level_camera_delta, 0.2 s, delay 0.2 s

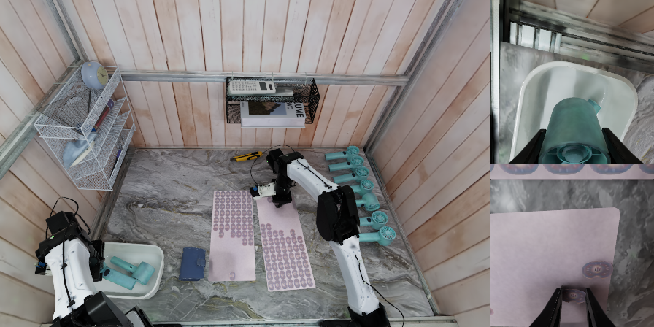R 152 878 540, -5 100 -3, -5 3 100, 28. L -419 782 251, -20 98 9, -20 -13 97, 54. Camera 896, 2 76 64, 100 -3 0

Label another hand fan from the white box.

R475415467512515520497 L557463509491502483459
